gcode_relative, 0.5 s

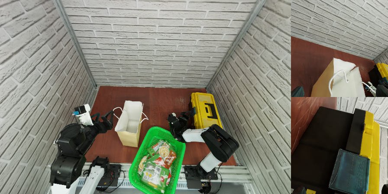R 341 -262 113, 73 -67 -16, 27 7 96, 88. L 188 255 391, 94 -25 -21, -13 -87 47, 88. Camera -99 60 890, 63 0 -78, 2 -100 2

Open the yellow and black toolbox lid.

T1 G91 G1 X-0.1 Y-0.1 Z1.6 A0.2 B-0.4 C0.1 S88.4
